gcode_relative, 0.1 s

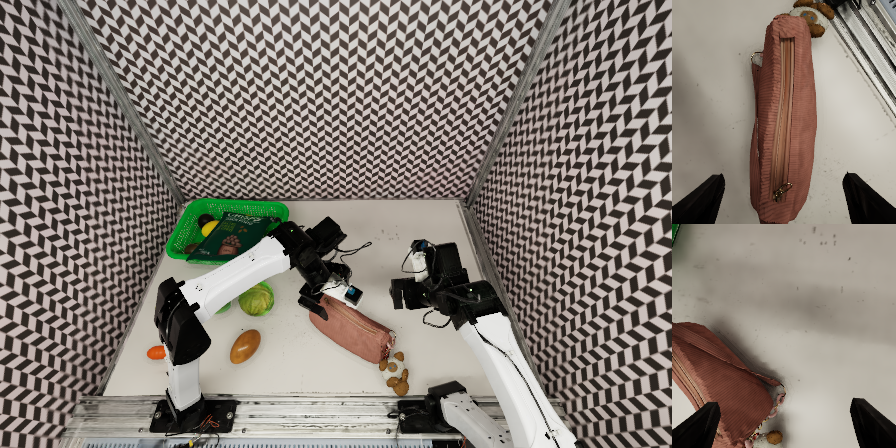R 238 -235 215, 51 19 -84, 18 -98 -12, 92. L 229 -47 179, -15 -38 -91, -83 55 -9, 88. Camera -110 -61 890, 64 1 -77, 0 -100 -1

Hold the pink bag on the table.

T1 G91 G1 X0.0 Y0.0 Z0.0 A0.0 B0.0 C0.0 S93.3
T2 G91 G1 X-1.3 Y-2.3 Z-8.9 A0.7 B0.5 C0.0 S88.1
